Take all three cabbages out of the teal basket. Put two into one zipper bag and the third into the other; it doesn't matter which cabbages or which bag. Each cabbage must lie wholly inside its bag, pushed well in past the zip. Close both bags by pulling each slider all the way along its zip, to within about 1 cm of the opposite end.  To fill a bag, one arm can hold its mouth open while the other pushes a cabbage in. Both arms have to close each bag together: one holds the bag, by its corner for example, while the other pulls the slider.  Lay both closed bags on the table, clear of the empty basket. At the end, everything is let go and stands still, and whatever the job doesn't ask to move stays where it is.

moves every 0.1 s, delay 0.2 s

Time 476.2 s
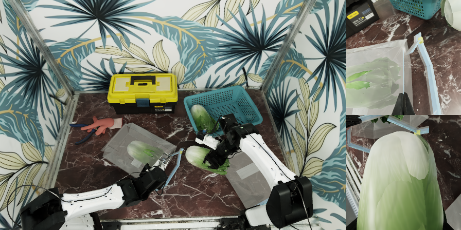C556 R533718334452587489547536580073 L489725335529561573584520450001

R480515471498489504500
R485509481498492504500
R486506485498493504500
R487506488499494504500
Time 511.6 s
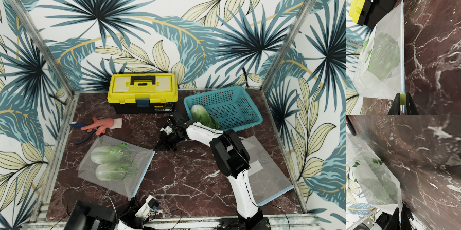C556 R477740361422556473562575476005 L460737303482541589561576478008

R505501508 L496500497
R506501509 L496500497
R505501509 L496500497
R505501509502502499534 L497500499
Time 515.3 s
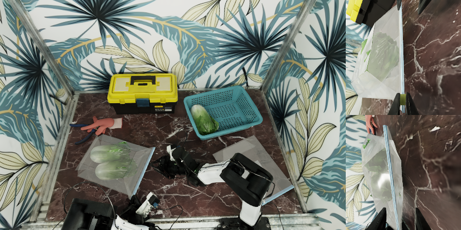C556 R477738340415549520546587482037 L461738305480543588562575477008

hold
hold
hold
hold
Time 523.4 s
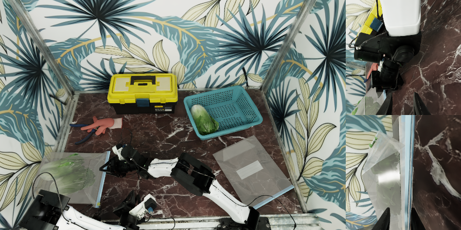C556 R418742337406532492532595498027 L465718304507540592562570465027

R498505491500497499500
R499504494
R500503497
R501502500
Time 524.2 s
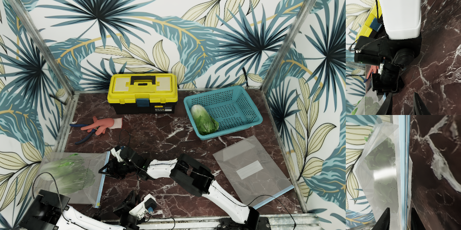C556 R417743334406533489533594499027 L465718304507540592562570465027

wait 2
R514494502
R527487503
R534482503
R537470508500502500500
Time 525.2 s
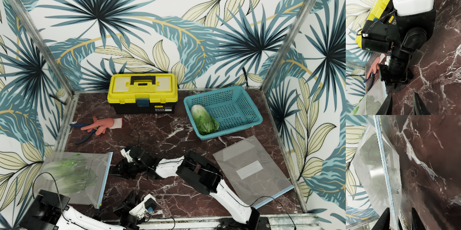C556 R432743335408539489539592495028 L465718304507540592562570465027

R543465514500505496500
R533473510499504497500
R533476510499504496500
R537477509498505495500
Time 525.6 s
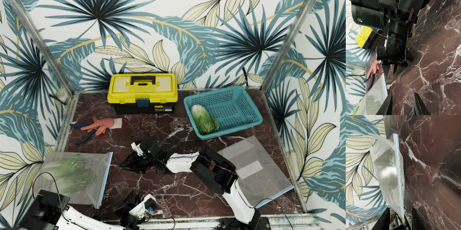C556 R444735340410542493543590493028 L465718304507540592562570465027

R544476509498505493500
R535476509499505496500
R535475510500504496500
R539479508499504494500
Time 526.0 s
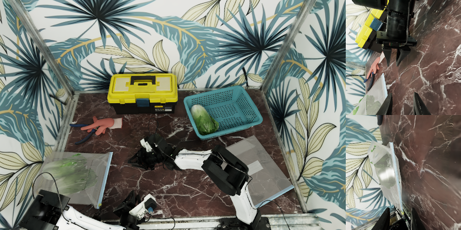C556 R453732343412548496548587489028 L465718304507540592562570465027

R546480507497505492500
R537480506498504495500
R538480505498504495500
R541484502498504494500
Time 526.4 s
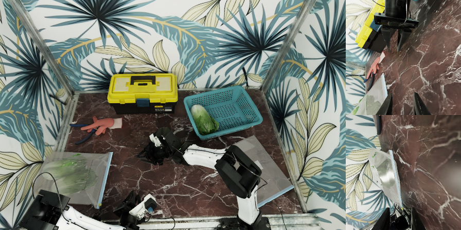C556 R465726348415553500553584485028 L465718304507540592562570465027

R548485502497505492500
R538485502498504494500
R538485500498504494500
R541488497497504493500
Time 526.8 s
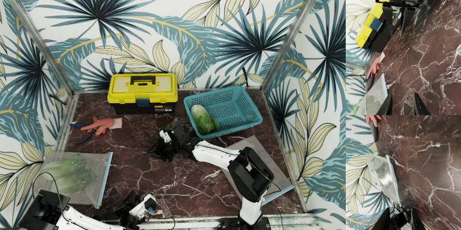C556 R476723351419558503557580481028 L465718304507540592562570465027

R548487497497505492500
R554486498498508493500
R554488495499509493500
R553492492499510493500
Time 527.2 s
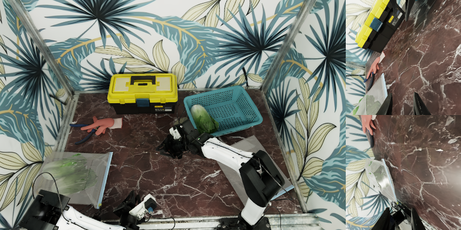C556 R487720352423564505561576476028 L465718304507540592562570465027

R552494492500511494500
R553496492502512494500
R553497492502513494500
R552497491503513494500
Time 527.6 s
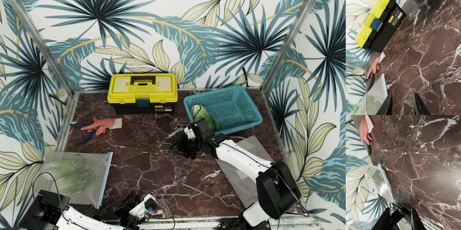C556 R503718351427567512562572469028 L465718304507540592562570465027

R551499490503513495500
R552501488503514495500
R538502490502510496500
R537502490502510496500
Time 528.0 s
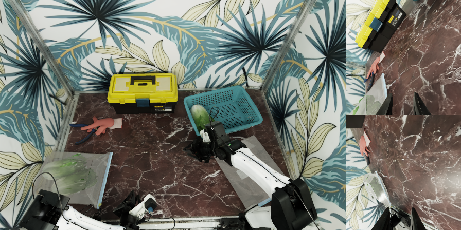C556 R518718349432570523560571463028 L465718304507540592562570465027

R539503489502510495500
R548505486501512495500
R538502488501510495500
R537503487501509495500
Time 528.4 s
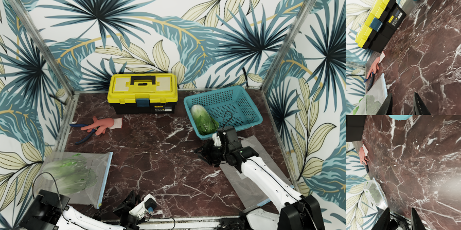C556 R529718347437571531558570458028 L465718304507540592562570465027

R539506485501510495500
R548508483501512495500
R536506485501509496500
R534505485500508496500
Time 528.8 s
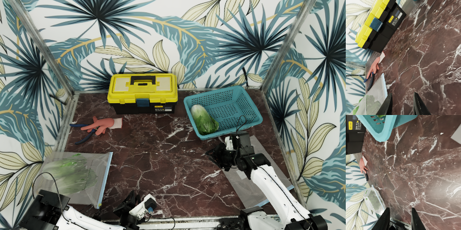C556 R542718345443572539555569453028 L465718304507540592562570465027

R535507483500508496500
R543508481500510496500
R531506482500507497500
R528506482500505498500
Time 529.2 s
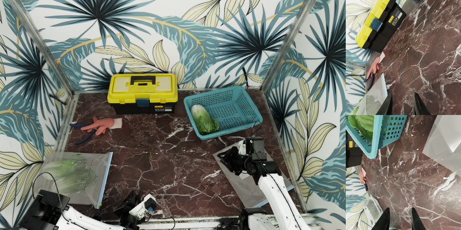C556 R555719343451574547552568448028 L465718304507540592562570465027

R530507481500506498500
R539507479501508497500
R526505482501505498500
R523506480501504498500
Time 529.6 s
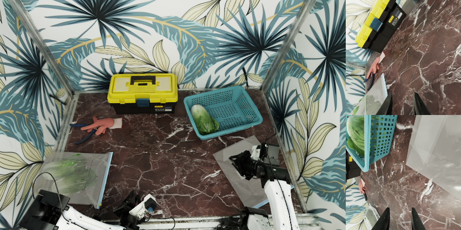C556 R568720340459574553548567443028 L465718304507540592562570465027

R524508479501505498500
R531508477501508498500
R530509475501507498500
R528510473502506498500
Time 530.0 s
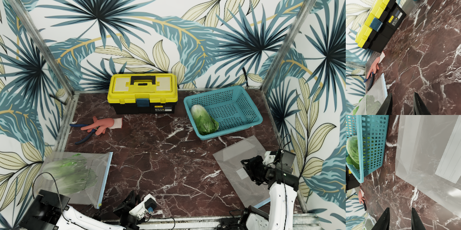C556 R577721337466575557545566440028 L465718304507540592562570465027

R524511474502505499500
R520513471503503500500
R517514470504501501500
R517515468505500502500
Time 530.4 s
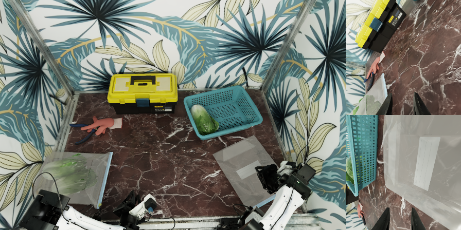C556 R593723329478575563539565435028 L465718304507540592562570465027

R507510477505497502500
R503509477507496501500
R504508475508497500500
R509511468508501500500
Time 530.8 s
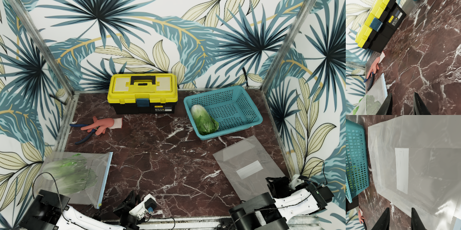C556 R602729321479574564534567434028 L465718304507540592562570465027

R502507478506499500500
R501507480506498499500
R501507481506498499500
R504509478505501502500
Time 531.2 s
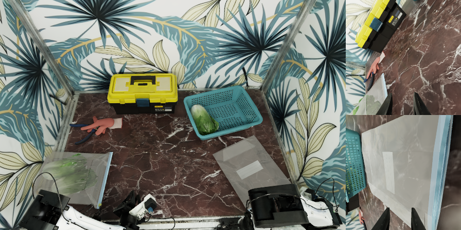C556 R607733312481571568531570436028 L465718304507540592562570465027

R503506482504500501500
R500506487
R497506491
R495507493
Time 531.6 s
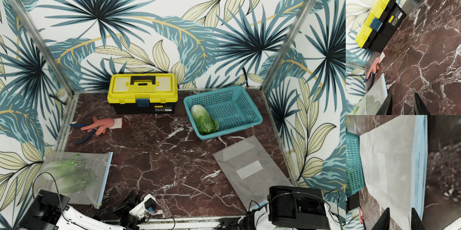C556 R611738305483567572529573439028 L465718304507540592562570465027

R495506494
R494505494
R494505495
R494505495
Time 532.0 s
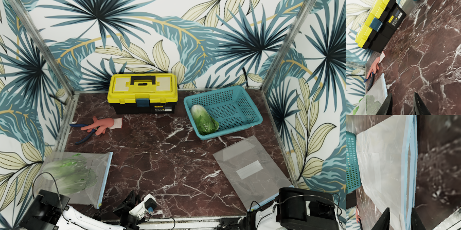C556 R612741303482567572531573440028 L465718304507540592562570465027

R493505496500501503500
R493502497500501503500
R492499499500501503500
R490498501501501504500
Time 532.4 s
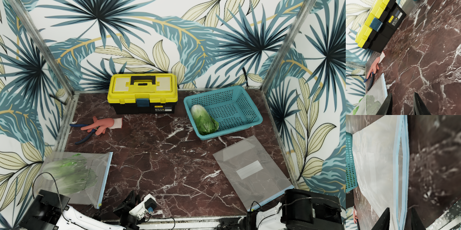C556 R613743301483567572532573439028 L465718304507540592562570465027

R490497501501501505500
R489497501501501505500
R489496501501501505500
R489496502501501505500
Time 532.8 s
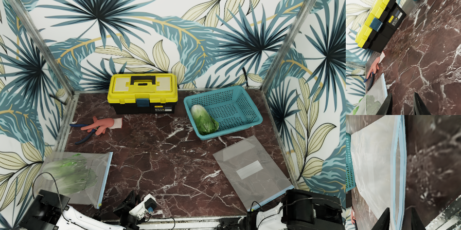C556 R614744301484568572533572439028 L465718304507540592562570465027

R490496502501500504500
R493497502501500503500
R497498501
hold
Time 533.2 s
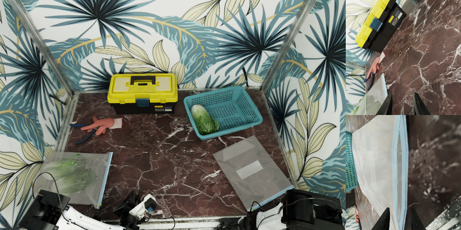C556 R611743301482566572530574440028 L465718304507540592562570465027

hold
hold
hold
hold
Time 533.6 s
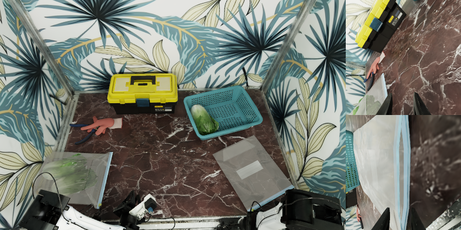C556 R611743301481566573529574440028 L465718304507540592562570465027

R500501503
R500501506500499500500
R501501506
R503502508500499499500
R504503509500499499500
R505502508
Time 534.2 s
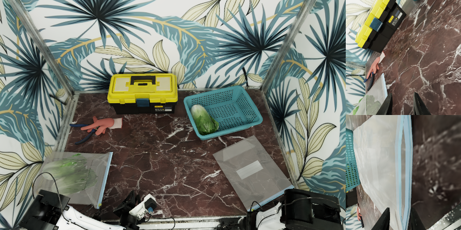C556 R610743302480566572529574440028 L465718304507540592562570465027

R506502509
R506502510501500498500
R506502510
R506503509
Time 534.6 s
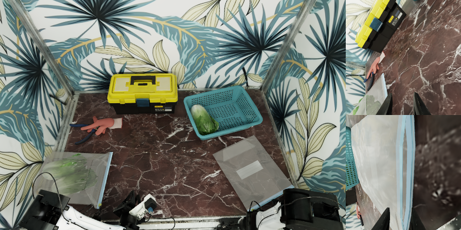C556 R609744304477567571531574440028 L465718304507540592562570465027

R505503509501502498500
R505503509502502498500
R505503509502502497500
R506504509502502497500
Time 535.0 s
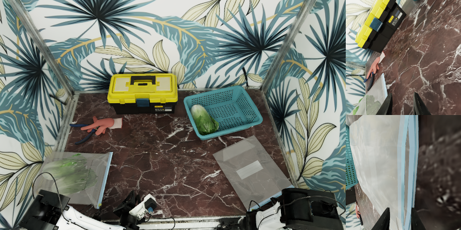C556 R608745306476567570531574440028 L465718304507540592562570465027

R505503509502502497500
R506504509502502497500
R506504509502502497500
R506504508502502498500
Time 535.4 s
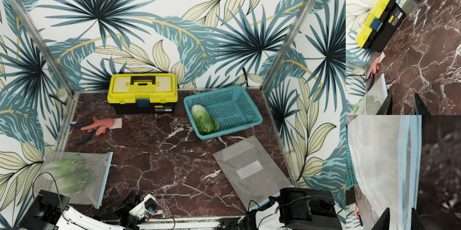C556 R607746307477567570531573440028 L465718304507540592562570465027

R506504509502501498500
R506505509502501497500
R506505509502501498500
R505505508502502498500
